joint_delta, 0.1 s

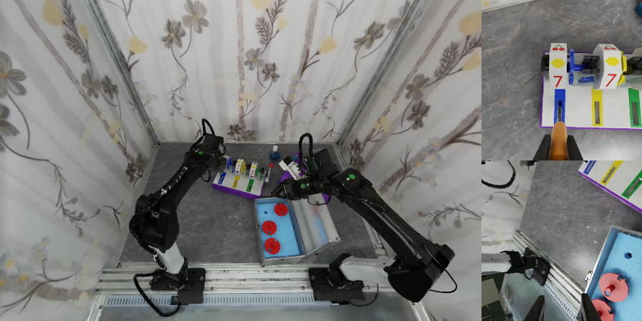R joints 32 72 79 -57 -32 27, 217 -62 296, 15 73 -67, 34 -67 -66, 32. L joints -19 98 85 -42 0 -3, 423 165 198, 55 -16 -82, -29 -96 -1, 15. Camera -127 73 901, 63 -1 -77, -1 -100 1

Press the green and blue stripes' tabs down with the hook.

R500500500500500500501 L502514507502504512485
